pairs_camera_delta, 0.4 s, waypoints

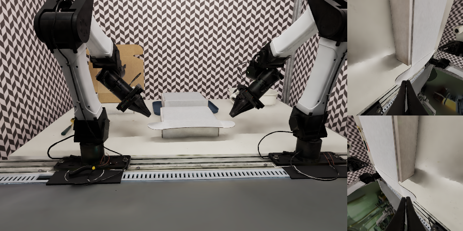R 206 -7 857, -69 72 8, 71 66 25, 0. L -89 -8 839, 71 67 22, 70 -69 -17, 0. Camera 340, 0 -95 -30

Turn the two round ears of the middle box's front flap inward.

R: position x=-2 y=-1 z=-6 rotation rx=+0.9 ry=-0.7 rz=+0.0 | L: position x=+3 y=+3 z=-6 rotation rx=-0.7 ry=+0.1 rz=+0.3
